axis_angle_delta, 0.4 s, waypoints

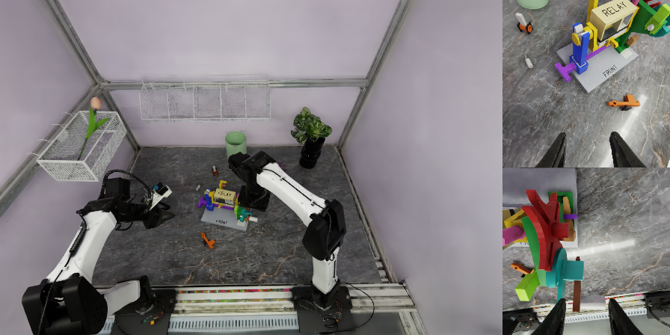R 260 -71 178, -3 3 -100, -24 -97 -2, 44. L 260 239 166, 37 -60 -71, -79 -61 10, 40. Camera -117 -55 878, 63 -1 -77, -2 -100 0

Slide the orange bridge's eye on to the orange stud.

right position: -1.2 -1.0 1.9; rotation: 0.06 -0.72 0.69 13.9; gripper: 4.3
left position: -1.5 -2.2 -2.9; rotation: 0.70 0.07 -0.71 21.8; gripper: 4.1
